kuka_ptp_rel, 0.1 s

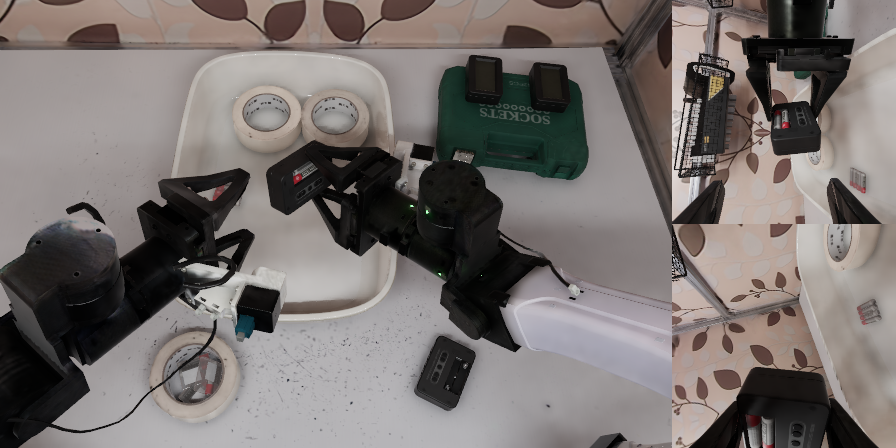R joints 37 87 40 36 -11 100, 342 -11 203, 66 73 -20, -29 0 -96, 56. L joints -40 56 33 8 1 80, 269 72 249, 72 -64 -25, -30 3 -95, 76. Camera 0 2 729, 47 -5 -88, -4 -100 4

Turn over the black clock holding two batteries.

R: PTP_REL {A1 -0.17, A2 0.10, A3 0.05, A4 0.08, A5 -0.19, A6 0.03}
R: GRIP(30.4)
L: PTP_REL {A1 -0.01, A2 0.72, A3 0.25, A4 -0.06, A5 -0.08, A6 -0.18}
